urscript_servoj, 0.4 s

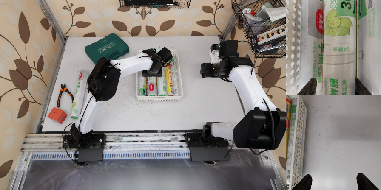R joints -4 67 57 -48 -1 -3, 297 -317 180, 52 0 -86, 0 -100 0, 70. L joints -52 128 106 -51 -21 -45, 374 -39 77, 45 2 -89, -3 -100 -3, 57. Camera -194 17 839, 48 -1 -88, -1 -100 0
servoj([-0.0640, 1.1735, 0.9904, -0.8416, -0.0206, -0.0593]) # right
rq_move(61) # right
servoj([-0.9129, 2.2426, 1.8505, -0.8934, -0.3626, -0.7859]) # left
rq_move(97) # left

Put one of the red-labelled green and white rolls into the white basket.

servoj([-0.9248, 2.1836, 1.8674, -0.9564, -0.3556, -0.8016]) # left
rq_move(99) # left
